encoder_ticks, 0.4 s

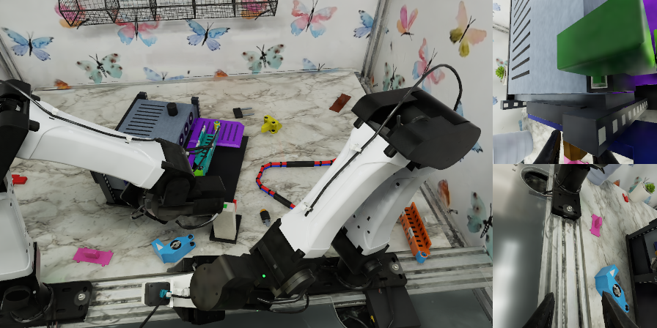R joints 111 82 26 12 36 -6, -24 34 91, 34 77 -54, 88 -6 47, 50. L joints -74 103 61 -68 -48 -55, 186 107 100, 66 42 -62, -21 -70 -69, 32. Camera -307 -70 685, 69 -6 -72, -10 -100 -1
3309,2975,2349,2186,2463,1980,50,1204,3223,2747,1271,1503,1423,32

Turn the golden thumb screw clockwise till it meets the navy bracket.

3309,2975,2349,2186,2463,1981,50,1203,3222,2746,1261,1514,1428,32
